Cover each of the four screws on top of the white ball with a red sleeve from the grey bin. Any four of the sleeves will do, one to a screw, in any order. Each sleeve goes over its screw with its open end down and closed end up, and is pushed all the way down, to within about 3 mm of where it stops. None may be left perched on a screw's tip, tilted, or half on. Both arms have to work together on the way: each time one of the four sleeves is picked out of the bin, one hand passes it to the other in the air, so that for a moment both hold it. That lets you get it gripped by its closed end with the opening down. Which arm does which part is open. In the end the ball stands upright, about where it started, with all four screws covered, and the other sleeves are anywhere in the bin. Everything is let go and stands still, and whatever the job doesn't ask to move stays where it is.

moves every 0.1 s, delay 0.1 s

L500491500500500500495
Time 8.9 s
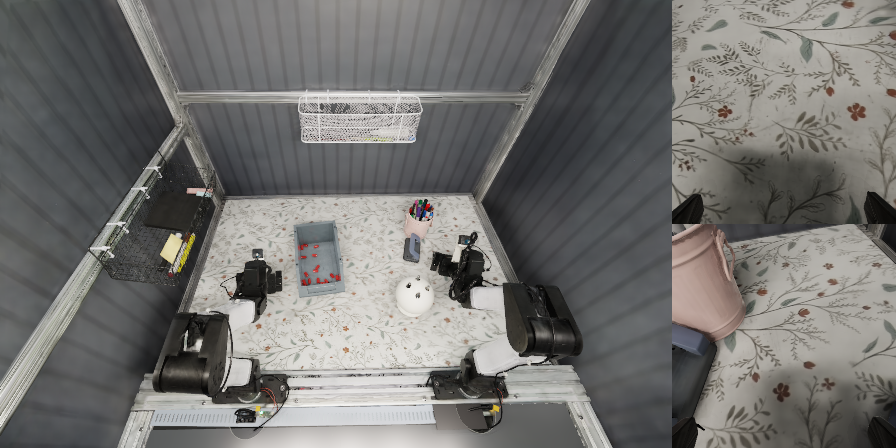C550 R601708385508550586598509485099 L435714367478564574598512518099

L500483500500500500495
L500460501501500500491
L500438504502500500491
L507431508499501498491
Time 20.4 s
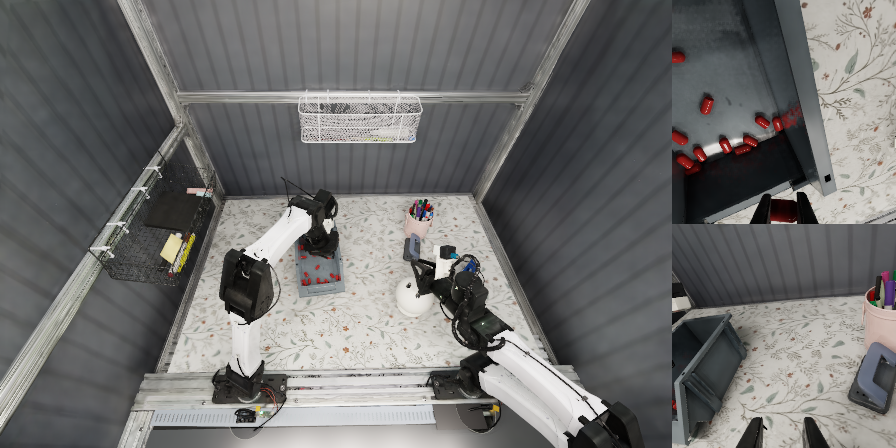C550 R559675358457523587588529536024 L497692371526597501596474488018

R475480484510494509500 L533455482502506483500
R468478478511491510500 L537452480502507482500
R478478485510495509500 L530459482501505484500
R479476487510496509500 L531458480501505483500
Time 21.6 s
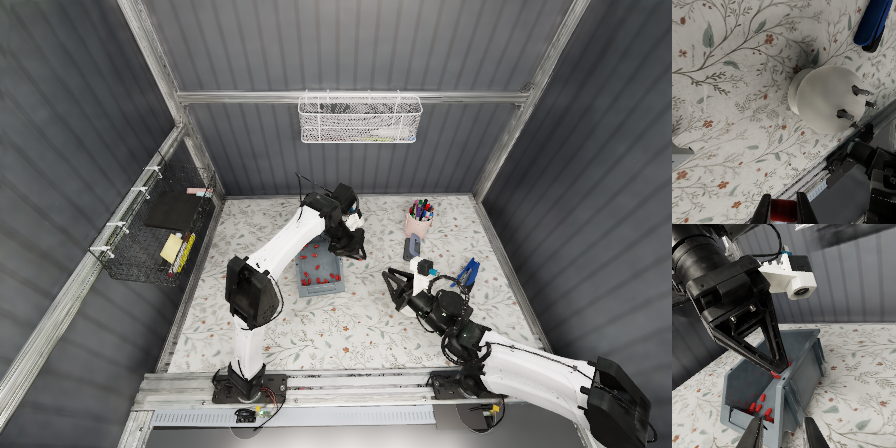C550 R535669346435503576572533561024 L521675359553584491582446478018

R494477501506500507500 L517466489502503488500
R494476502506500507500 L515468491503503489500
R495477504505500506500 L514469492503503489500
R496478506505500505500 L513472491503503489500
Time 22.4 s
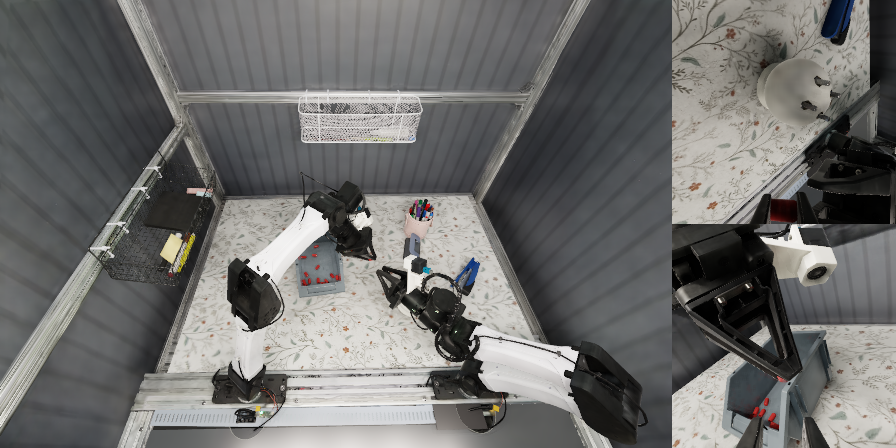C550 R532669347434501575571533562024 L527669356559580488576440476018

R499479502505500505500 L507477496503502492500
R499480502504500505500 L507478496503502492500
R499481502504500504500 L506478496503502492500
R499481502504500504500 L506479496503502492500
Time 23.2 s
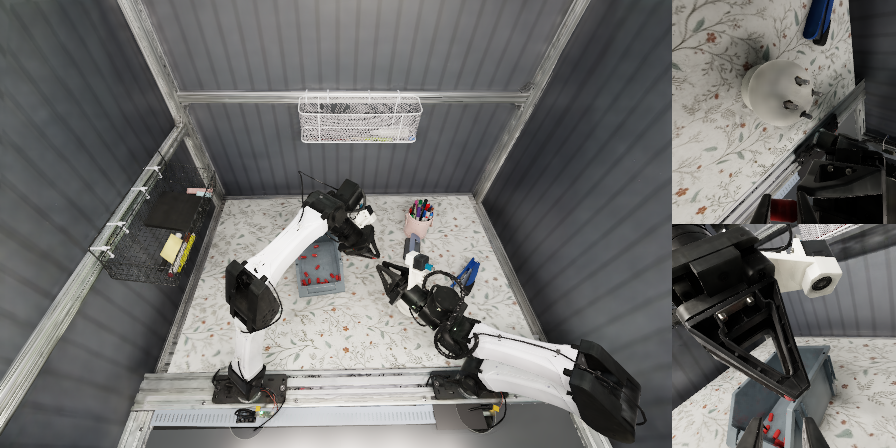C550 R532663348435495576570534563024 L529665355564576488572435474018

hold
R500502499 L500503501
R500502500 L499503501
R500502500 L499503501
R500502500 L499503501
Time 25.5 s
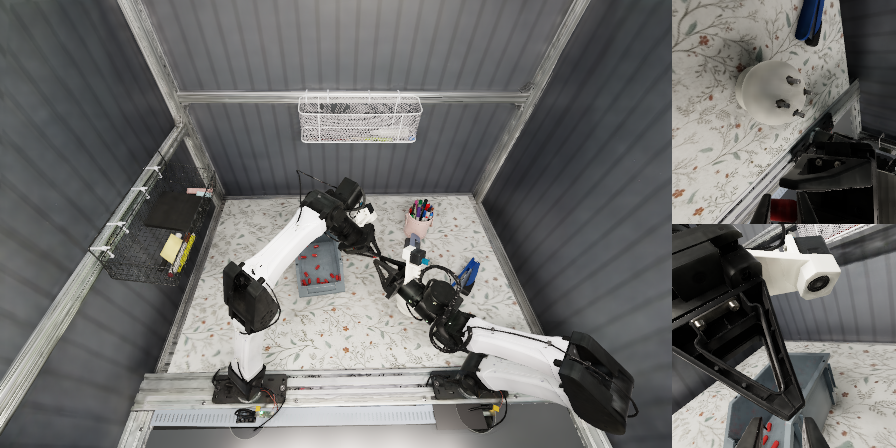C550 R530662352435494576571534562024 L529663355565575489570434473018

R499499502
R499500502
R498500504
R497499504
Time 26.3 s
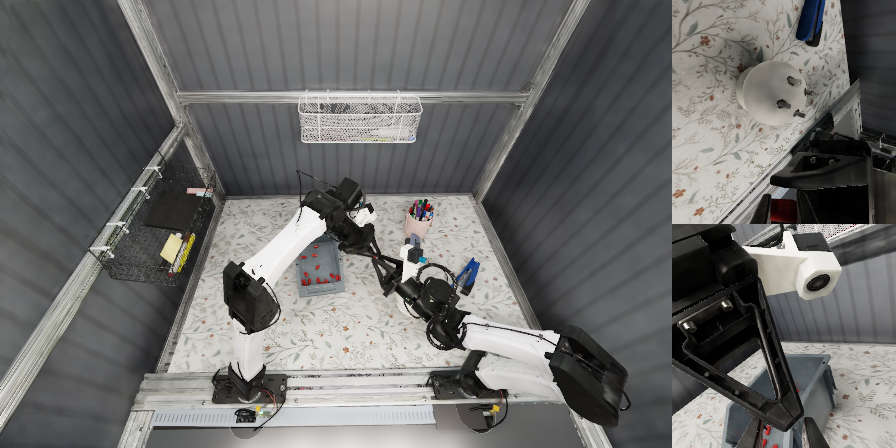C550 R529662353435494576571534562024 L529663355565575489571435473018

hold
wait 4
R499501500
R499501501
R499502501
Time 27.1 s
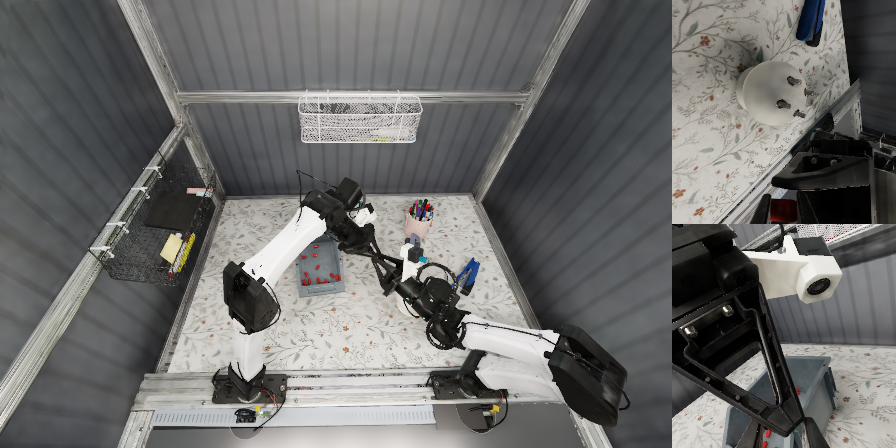C550 R529662354435493576570534563024 L529663355565575489571435473018

hold
hold
hold
hold
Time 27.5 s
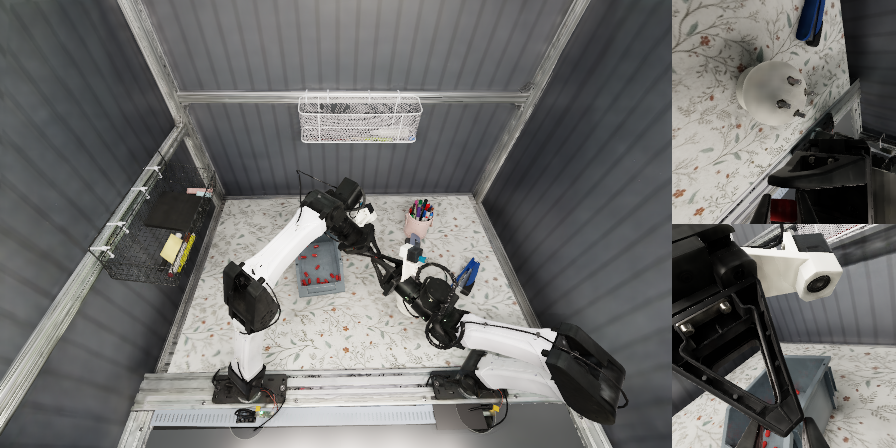C550 R529662354435493576570534563024 L529663355565575489571435473018

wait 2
R500501500500500500495
R500501500500500500495
R500501500500500500491
R500501500500500500491
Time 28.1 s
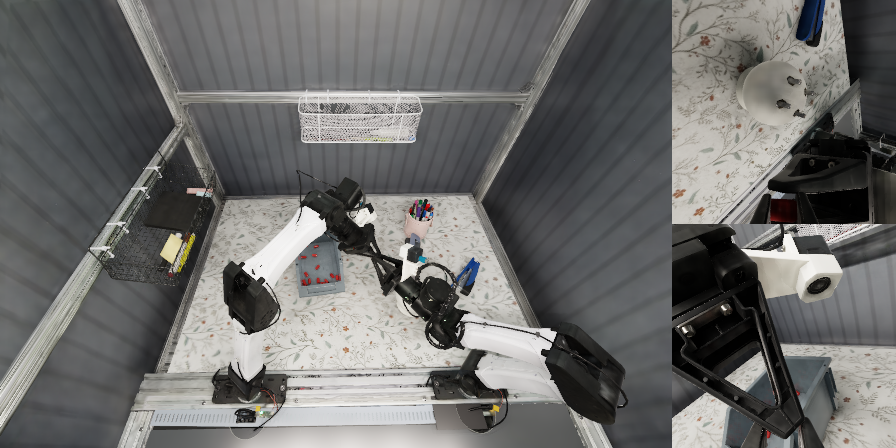C550 R529662354435493576570534563018 L529663355565575489571435473018

R500501500500500500493
R501501500500500500495
R501500500500500500495
R501500500500500500495
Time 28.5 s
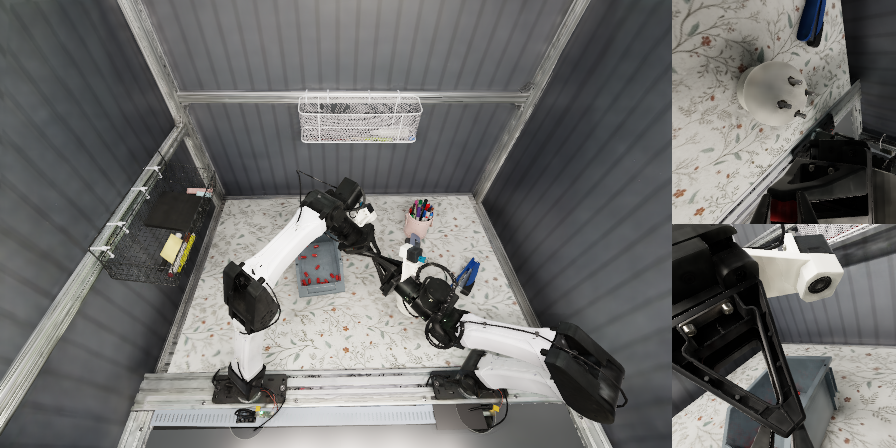C550 R528662354435493576570534563010 L529663355565575489571435473018

R501500499500500500495
R501500499500500500495
R501500500500500500495
R501500499500500500506
hold
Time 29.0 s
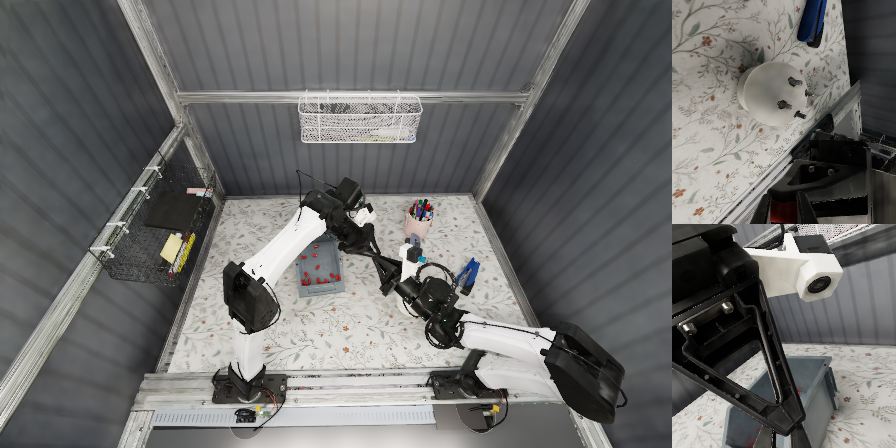C550 R528662354435493576570534563009 L529663355565575489571435474018

hold
hold
L500500499500500500514
L500500500500500500508
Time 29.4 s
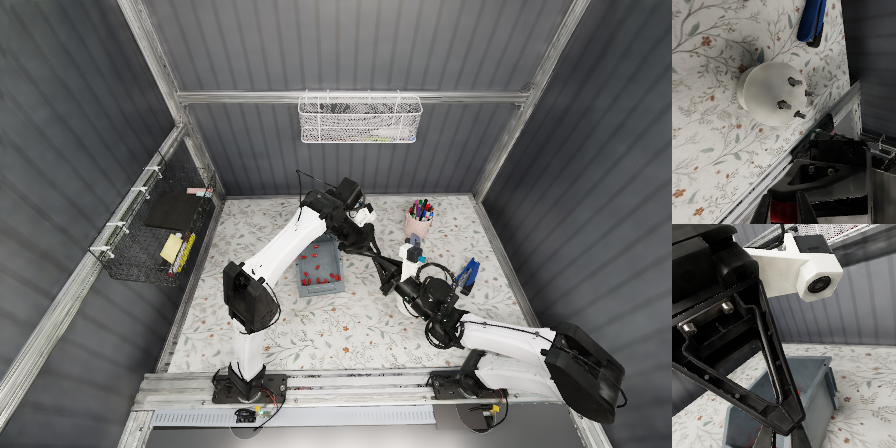C550 R528662354435493576570534563009 L529663355565575489571435474020

hold
hold
hold
hold
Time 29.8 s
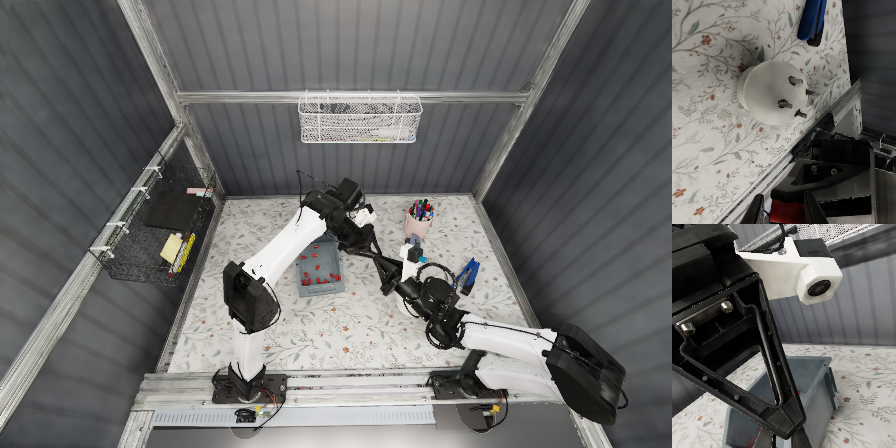C550 R529662354435493576570534563009 L529664355565575489571435473027

hold
L499498501
L498497502
R501501498 L493492506
R503502496 L489488511501499501500
R511505491496504497500 L480491518504496505500
R517509488493508494500 L470499526506492508500
R525517487487514487500 L460514531510486514500
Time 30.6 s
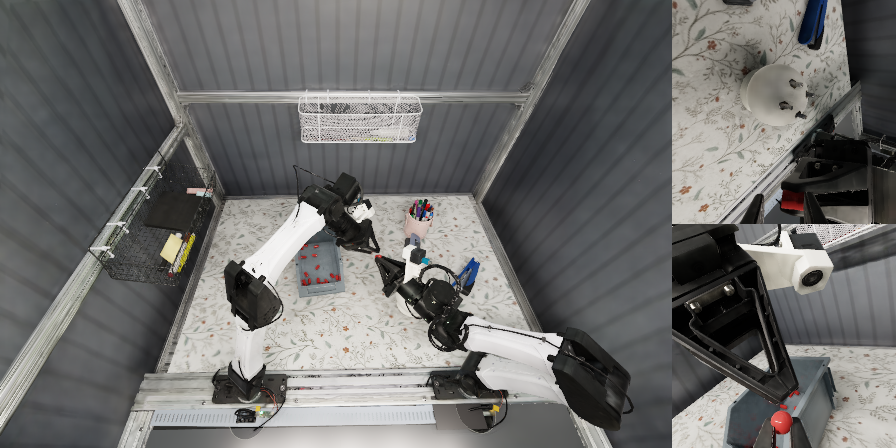C550 R531661352436492577571534562009 L526661357564576491572436474027

R529530488480520481500 L454524537513482519500
R533542492475525475500 L450529539516479522500
R536542493473528473500 L449522544520477521500
R542543493473530471500 L448517548523476521500
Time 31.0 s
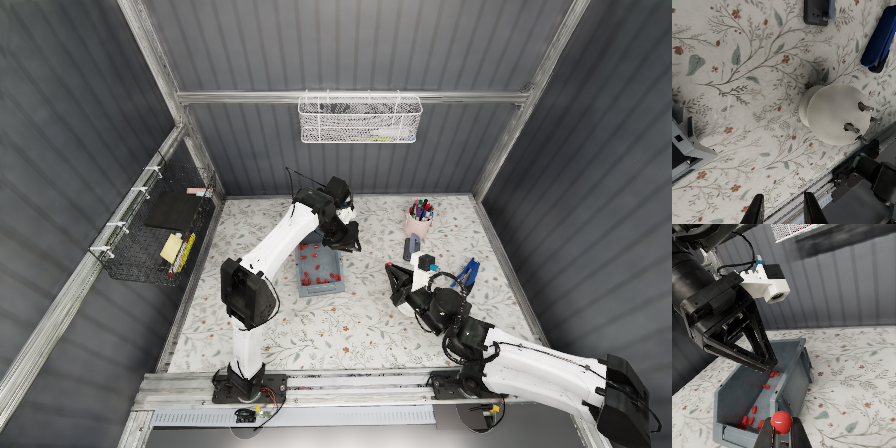C550 R537662346447509585582533547009 L513673366547588503587454482027

R547542491473531471500 L448514551525476521500
R550541489474531471500 L447515552525475521500
R552538488476531471500 L446516552525475522500
R547540491480526474500 L447513551525475521500
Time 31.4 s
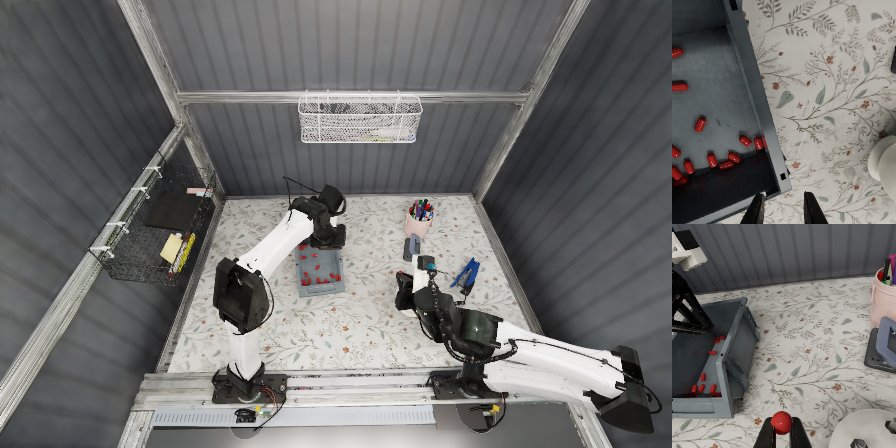C550 R546670344474539588596522518009 L499685376522595524597478494027

R543537494484522478500 L449509551525476520500
R533529498491515485500 L458502544522479516500
R521517502496510491500 L466499536519483512500
R514506504500507495500 L478496526514488508500
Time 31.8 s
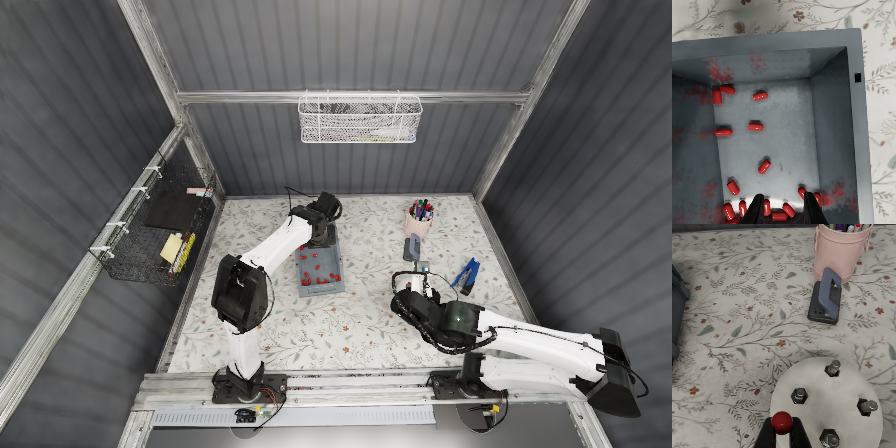C550 R554682342498557582600504499009 L487691387498591541600497510027

R510504503500505495500 L485497517509491505500
R509503502500504495500 L490496513507494503500
R509503501500503495500 L492497510505495502500
R508502501501503495500 L493498509504495501500
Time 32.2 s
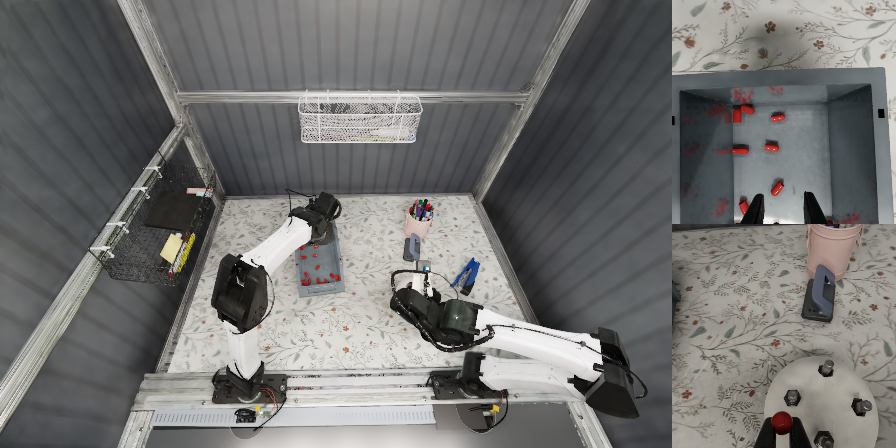C550 R555683343500558582600504497009 L484691390492588547599501514027

R508502501501503495500 L493499508504496501500
R507502501501503495500 L494499506503496501500
R506502500500502496500 L495499504502497501500
R504501500 L497500502
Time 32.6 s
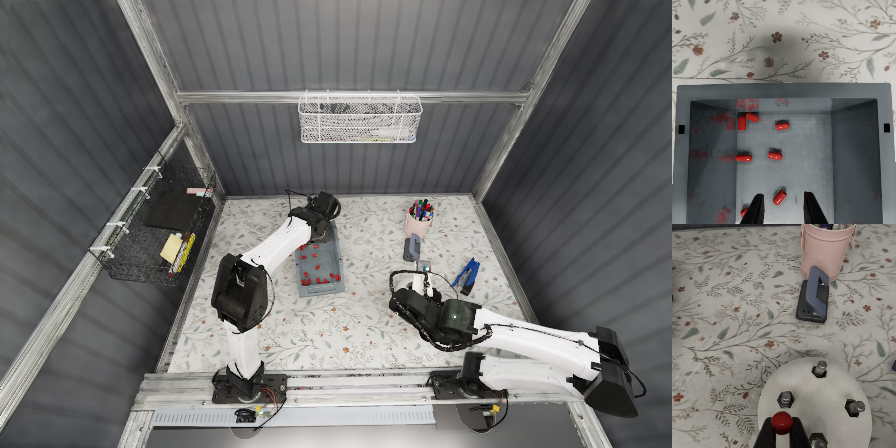C550 R556683343504557582600501495009 L482690392490586550598501517027

R502499500
hold
hold
hold
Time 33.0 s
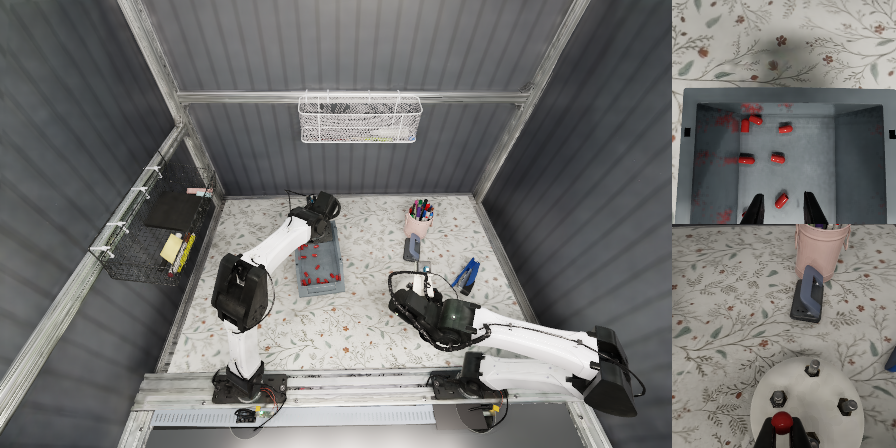C550 R557684343505557582600499494009 L482690392489586550598502519027

hold
R499499502 L502507495497505501495
R498500503 L503514491495509503495
R497501507 L505529482491516507500
R495503510 L508539476488523509500
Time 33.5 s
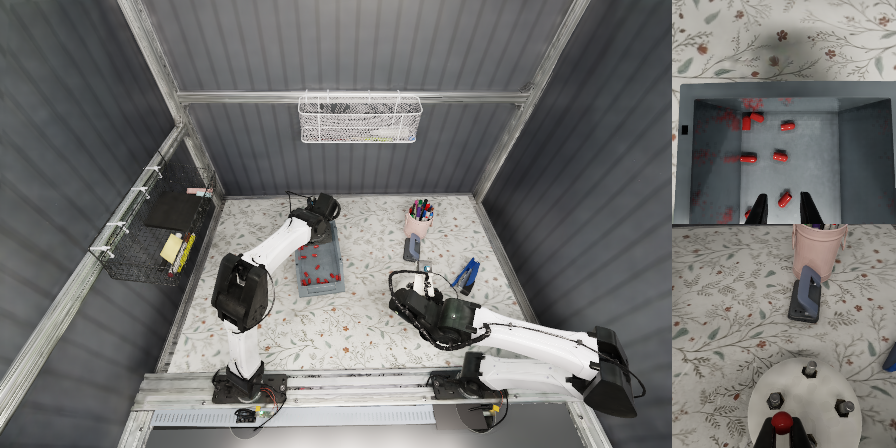C550 R558684344507557582600499493009 L481693391488587548599505516022

R494504511 L511544473486527510500
R492506510500497501500 L513543474486529509500
R491509507499496501500 L515539481490524506500
R491511504498495501500 L513537487493518503500
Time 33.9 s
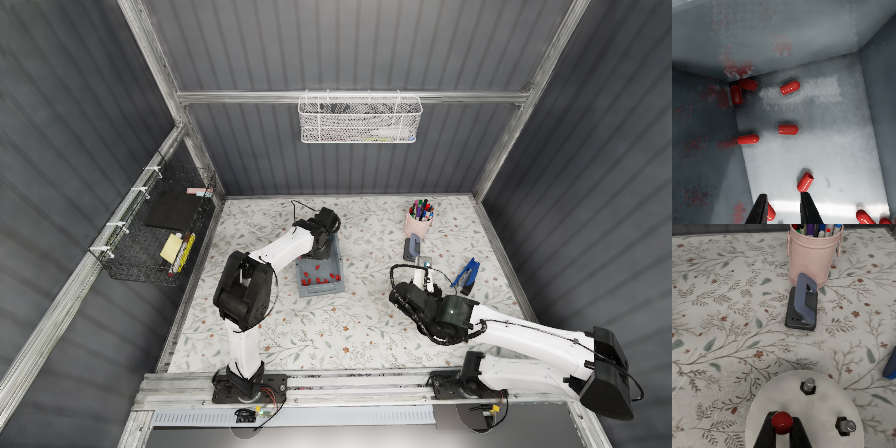C550 R558683347509556583599500490009 L481707383486592538598517495022

R492510502498495501500 L511528494496511501500
R492509500498496501500 L510520499499508499500
R493507499498496501500 L510509500500506498500
R493507499498496501500 L510503499500505497500
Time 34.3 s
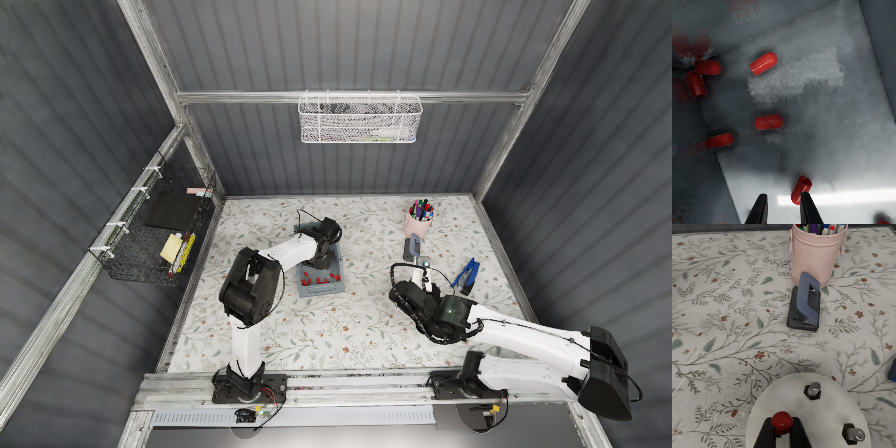C550 R558685348508556583600500491009 L481716381486593535597520485022

R493506499498496501500 L510500498499504497500
R494506499498496501500 L509501497499504498500
R494506498498496501500 L508501496498504498500
R495505499499497500500 L508501496498504498500
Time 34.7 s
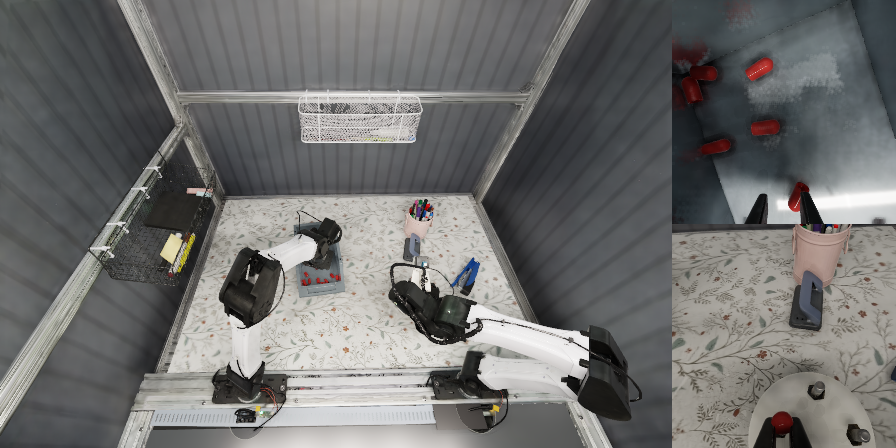C550 R557686348507556582600500492009 L482717382487592536597519484022

R497503499 L507501496498503498500
R498500500 L504501497
R499500500 L502500498
R499500499
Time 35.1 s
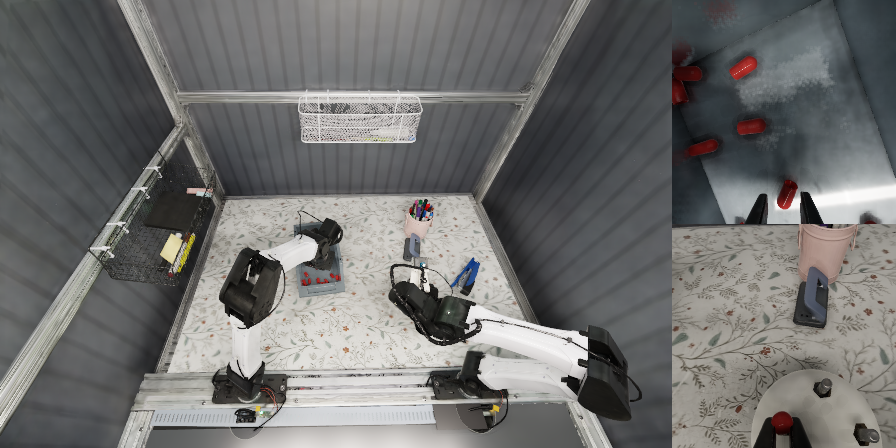C550 R556687348505557582600500494009 L484717381490593535597517481022

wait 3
L499501500
R502500499 L498503500
R502501499 L497506500
R502502499 L497509500
R502504499 L497511500
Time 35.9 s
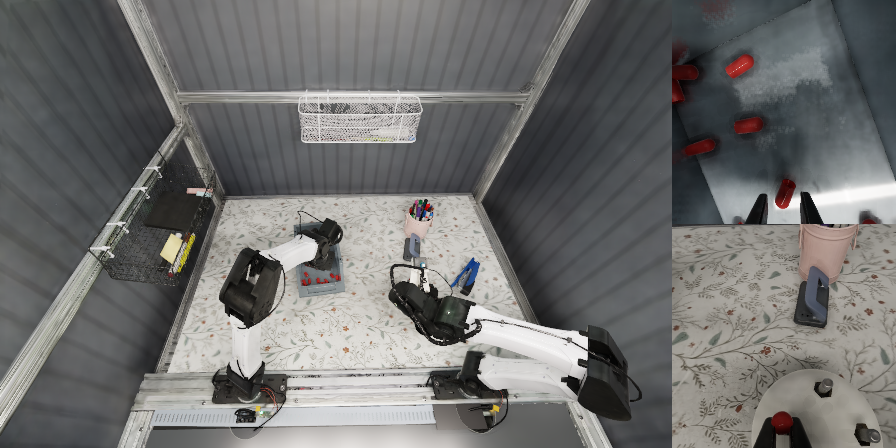C550 R556687348505557582600500494009 L484717381490593535597517481022

R501505500 L498511501
R500505500 L498510502
R499505501 L499509503
R499505501 L499507504
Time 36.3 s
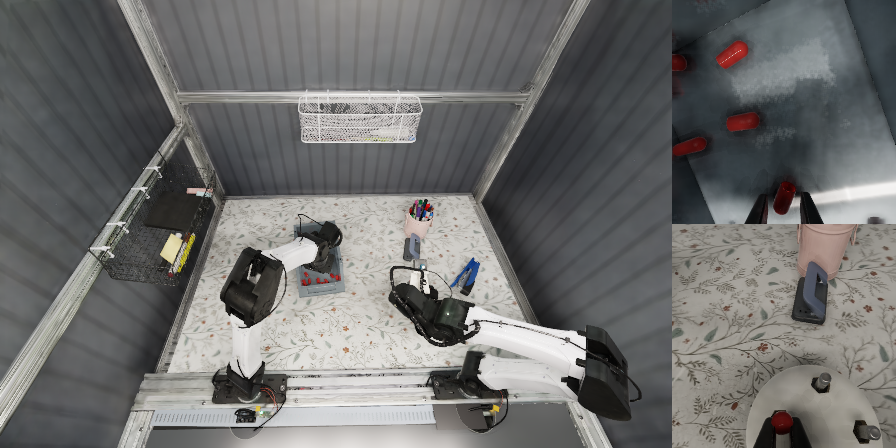C550 R557689348505557582600499494009 L483720380490594534596517480022

R500506500 L500506504
R500505500 L499504503
R500504500 L499503502
L499503502
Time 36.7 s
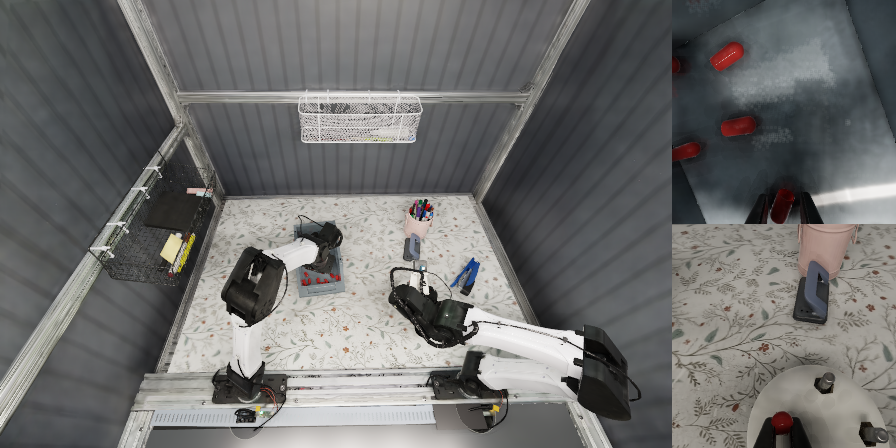C550 R557690348505557582600500494009 L484721380490593534597517480022

L499503502
L499502502
hold
hold
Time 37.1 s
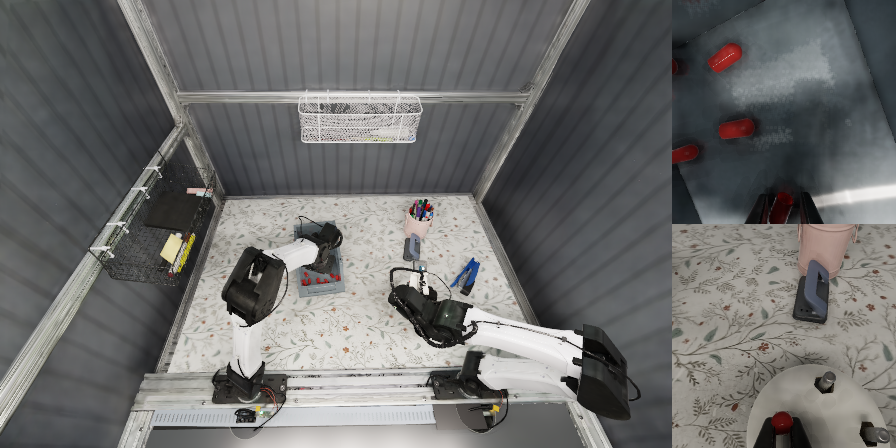C550 R557690348505557582600500494009 L484722380490593535597517480022

hold
hold
hold
R500499500500500501514 L499500500500500501495
R500500500500500501508 L499500500500500501495
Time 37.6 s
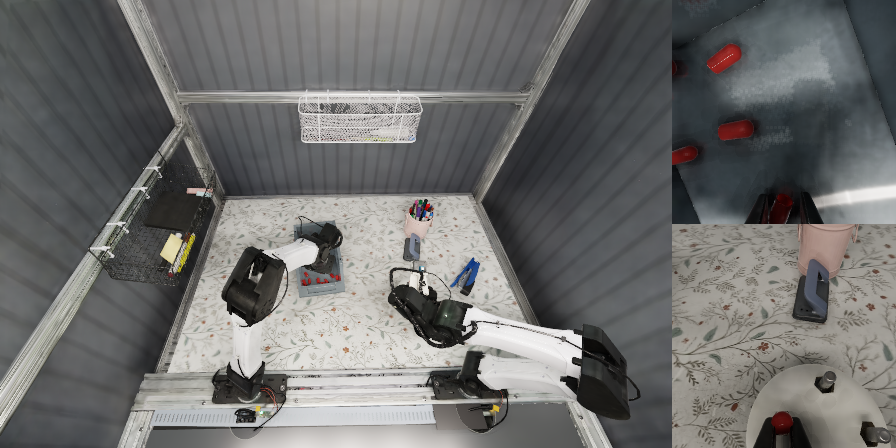C550 R557690348505557582600500494011 L484722381491593535597517480021

L499500500500500500491
L499500500500500500491
L500500500500500500493
L500500500500500500495
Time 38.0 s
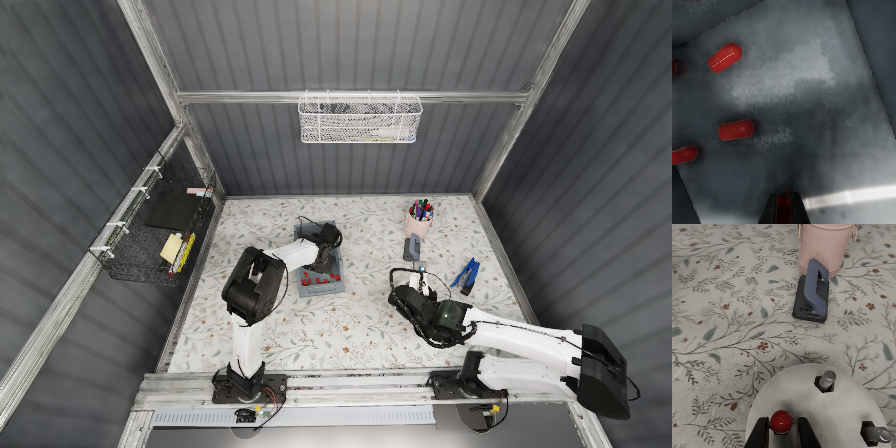C550 R557691348505557582600500494017 L484722380490593535596517480010

L500499500500500500495
L500499500500500500495
L500500500500500500495
L500499500500500500495
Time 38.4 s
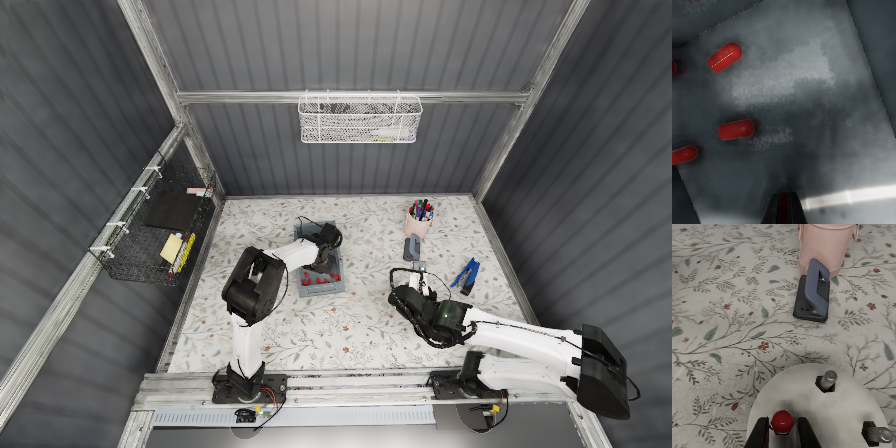C550 R557691348505557582600500494017 L484722380490593535596517480008

R500494500 L500500500500500500506
R500489500
R500486501
R500484502
R499483502
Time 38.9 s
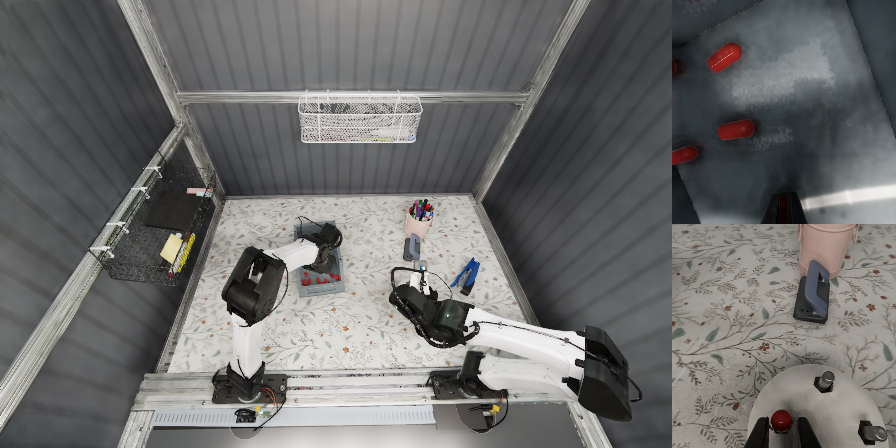C550 R557689348504557582600501494017 L484722380490593535596517480008

R500485502
R501487502
R502490505
R502492507
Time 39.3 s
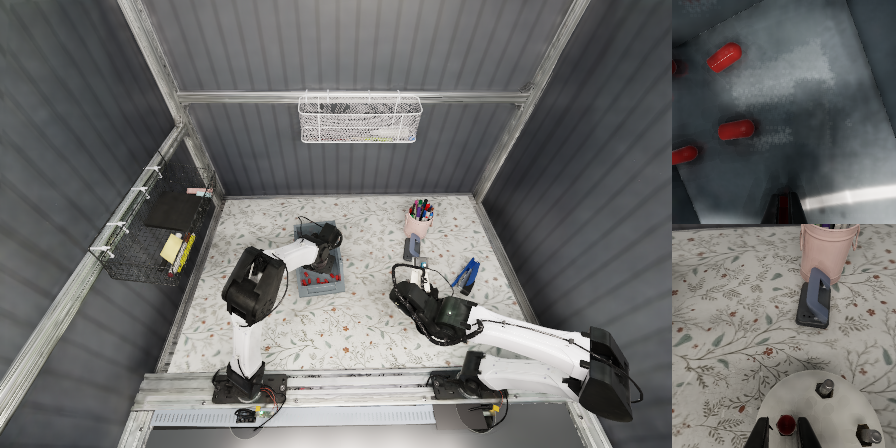C550 R556686348504557582600502494017 L484722380490593535596517480008

R501493507
R499493505
R497492504
R497492503
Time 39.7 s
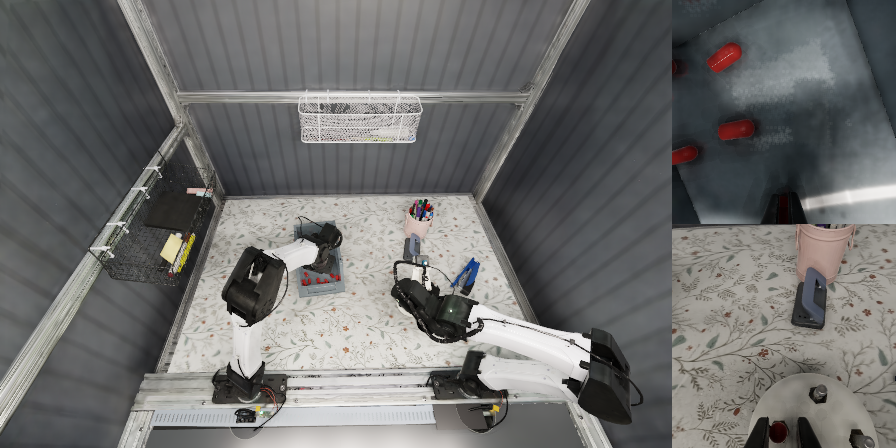C550 R557686349505558582600501493017 L484722380490593535596517480008

R497492503
R497491504
R498493503
R499497502
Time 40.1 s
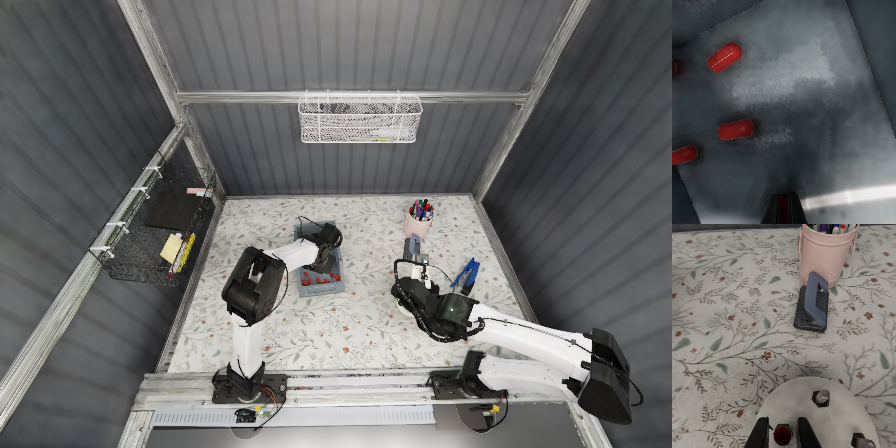C550 R557684350504557582600502494017 L484722380490593535596517480008

R500501500
hold
hold
hold
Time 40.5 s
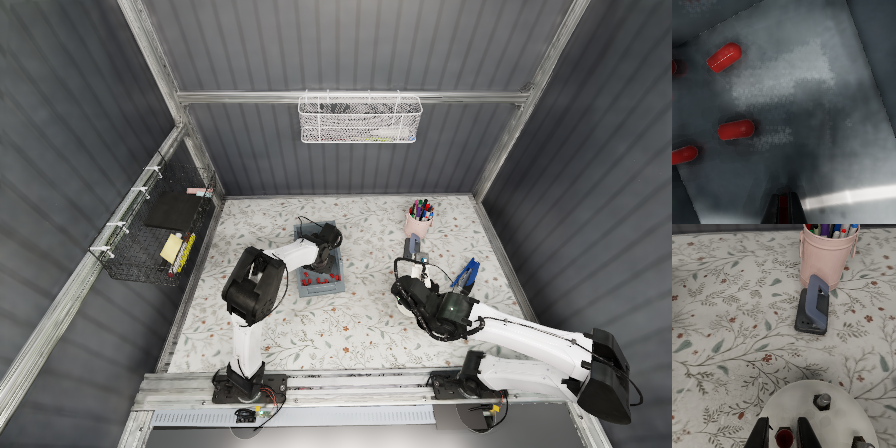C550 R556684350504557582600501494017 L484722380490593535596517480008

hold
R501501500499500499495
R501501500500500499495
R501503500500500499493
R501504501500500500494
R502509501500500500495
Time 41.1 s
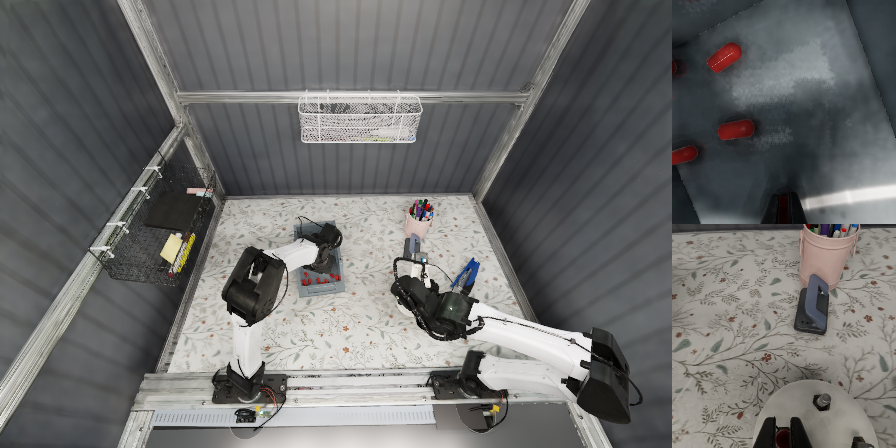C550 R556684350504557582600500494007 L484722380490593535596517480008

R502513500500500500495
R502517499
R502518497
R501514498
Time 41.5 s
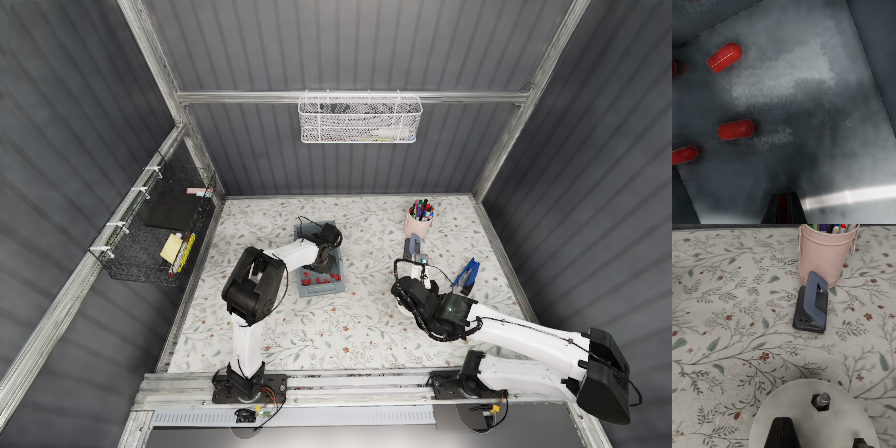C550 R557686350505557582600500494000 L484722380490593535596517480008

R501512498
R501510498500500500506
R501508498
R501506499
